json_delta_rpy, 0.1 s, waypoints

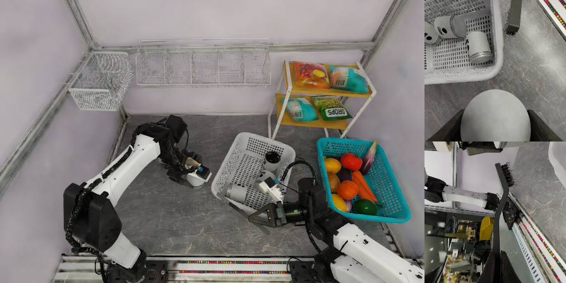R 120 -73 185, -9 98 -17, 24 -15 -96, 8. L 261 110 193, -6 -50 -86, -84 50 -23, 65. Camera -120 39 852, 63 2 -78, 1 -100 -2

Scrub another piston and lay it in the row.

{"right": {"position": {"x": 25.2, "y": 26.9, "z": 31.4}, "rotation": {"roll": 2.5, "pitch": -4.4, "yaw": -1.9}, "grip": 0.00}, "left": {"position": {"x": 2.9, "y": 5.2, "z": 2.7}, "rotation": {"roll": -0.4, "pitch": -1.4, "yaw": 0.1}, "grip": 0.55}}
